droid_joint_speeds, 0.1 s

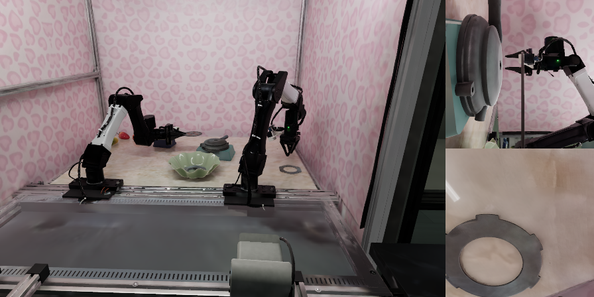R joints -31 108 80 -61 1 -94, 297 -489 75, 0 -1 -100, 89 -46 1, 40. L joints -14 136 65 77 74 -96, 417 37 112, 4 -100 2, 2 2 100, 2. Camera -998 -292 536, 94 8 -33, 9 -100 0

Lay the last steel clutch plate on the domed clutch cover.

[-0.06, 0.13, -0.01, 0.13, 0.00, -0.08, 0.55, 0.00, 0.00, 0.00, 0.00, 0.00, 0.00, 1.00]
